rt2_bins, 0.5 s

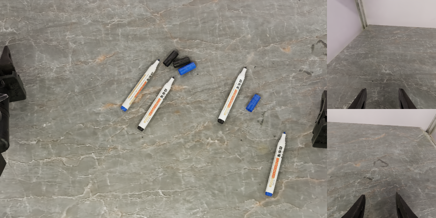R 367 -299 76, 89 -1 -45, 2 -100 5, 44. L 378 333 82, 88 32 -36, 31 -95 -8, 45. Camera 163 -5 751, 22 2 -98, 11 -99 0

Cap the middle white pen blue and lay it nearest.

0 101 147 124 130 171 118 165 135 78 122 122 150 99 188
